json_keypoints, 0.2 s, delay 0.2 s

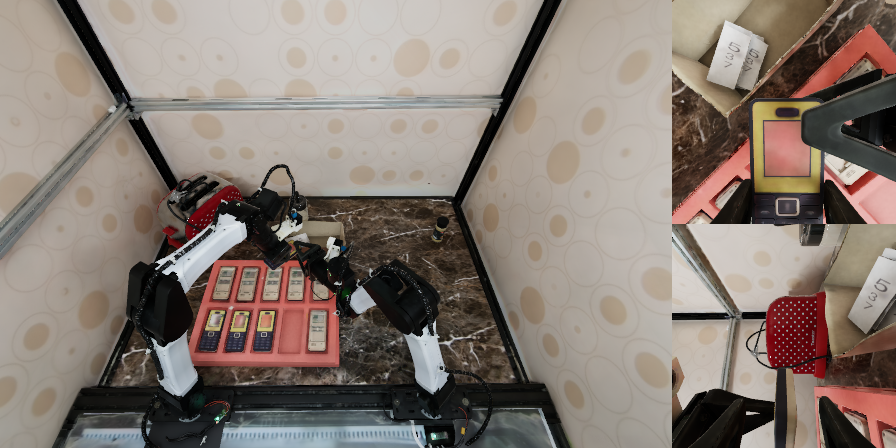R 393 50 138, 71 70 0, 0 0 -100, 55. L 370 102 153, 21 -21 -96, -71 -70 0, 48. Camera -129 -55 885, 64 -1 -77, -1 -100 0
{"right": {"points": [307.9, -34.8, 138.4, 393.4, 49.5, 176.0, 393.2, 49.5, 100.5]}, "left": {"points": [344.6, 127.1, 268.1, 345.6, 78.2, 153.3, 394.0, 126.2, 153.5]}}

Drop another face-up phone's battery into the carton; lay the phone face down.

{"right": {"points": [312.5, -36.4, 135.7, 397.7, 47.8, 160.6, 396.3, 49.7, 112.6]}, "left": {"points": [344.3, 127.1, 268.0, 349.6, 82.3, 153.2, 389.8, 122.2, 153.5]}}
